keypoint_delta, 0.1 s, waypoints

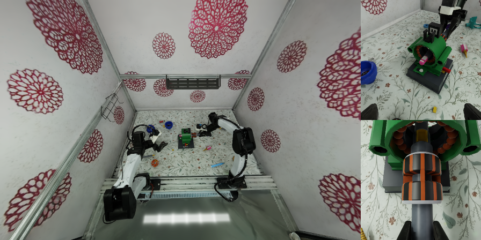R 170 780 495, -64 76 -5, -6 2 100, 22. L -131 691 397, 76 37 54, 58 0 -82, 93. Camera 878, 0 76 65, 100 0 0

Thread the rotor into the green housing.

R499490496500503533504500490 L500499500500502499500501499
